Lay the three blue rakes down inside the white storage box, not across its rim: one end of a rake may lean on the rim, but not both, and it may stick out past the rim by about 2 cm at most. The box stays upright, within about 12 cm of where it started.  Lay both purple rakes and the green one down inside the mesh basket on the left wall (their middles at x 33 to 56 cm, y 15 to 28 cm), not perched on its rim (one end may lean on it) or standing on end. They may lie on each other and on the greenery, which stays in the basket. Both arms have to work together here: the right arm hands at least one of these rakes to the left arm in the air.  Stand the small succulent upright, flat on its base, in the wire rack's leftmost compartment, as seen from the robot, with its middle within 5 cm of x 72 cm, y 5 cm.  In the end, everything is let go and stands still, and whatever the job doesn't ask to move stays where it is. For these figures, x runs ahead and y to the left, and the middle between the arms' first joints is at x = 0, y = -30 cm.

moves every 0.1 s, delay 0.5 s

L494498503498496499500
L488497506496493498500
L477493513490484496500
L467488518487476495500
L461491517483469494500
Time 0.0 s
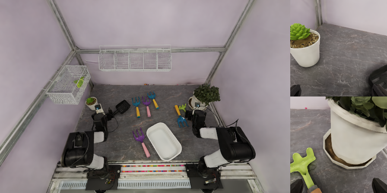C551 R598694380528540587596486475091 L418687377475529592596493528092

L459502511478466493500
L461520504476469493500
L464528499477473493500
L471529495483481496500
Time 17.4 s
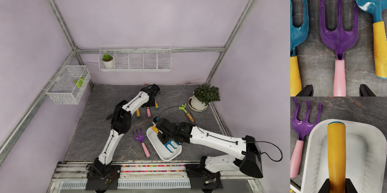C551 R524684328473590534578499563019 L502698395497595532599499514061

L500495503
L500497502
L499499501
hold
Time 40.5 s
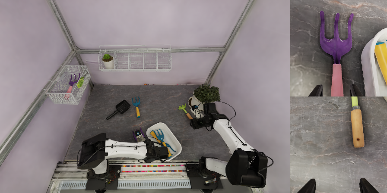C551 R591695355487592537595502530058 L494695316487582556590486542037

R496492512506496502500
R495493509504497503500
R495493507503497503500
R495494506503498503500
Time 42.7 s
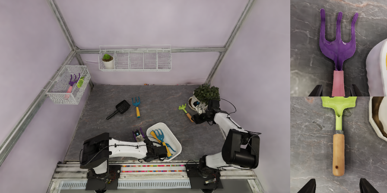C551 R594698366481588544592500539058 L492704319484581556589487544037

L499503502
L497503501
L496503501
L497502500
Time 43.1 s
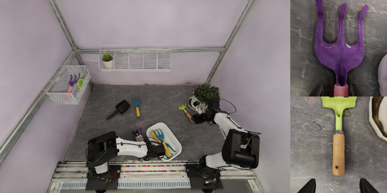C551 R594698366481588544592500539058 L493710321486582556589485544037

hold
hold
hold
L499500500500500500463
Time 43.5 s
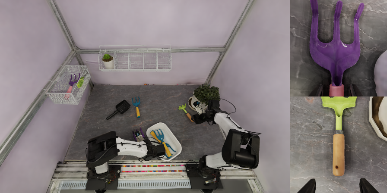C551 R594698366481588544592500539058 L493710321487581556589484543037

L499500500500500500463
L499500500499500500483
L499500499499500500483
L499500499499500500483
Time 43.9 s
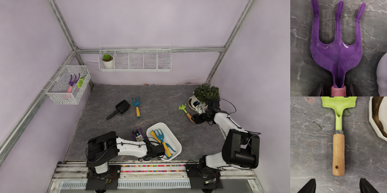C551 R594698366481588544592500539058 L493711321487581557589485543037

L499489500
L498478500
L491454504501500501490
L488433508502501501490
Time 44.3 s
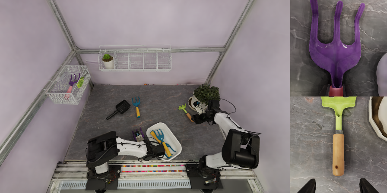C551 R595698366481588544592500539058 L492710322487581557589485543018

L478420516504502502490
L465419521506503505490
L451424525507505509490
L446427527507506512490
L446428529508507512490
L449428530508508512490
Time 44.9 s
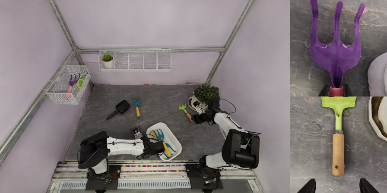C551 R595698366481588544592500539058 L490695324488581558589483543018

L450429530509509512490
L451428530509510512490
L453428531510511512490
L454427531510511511490
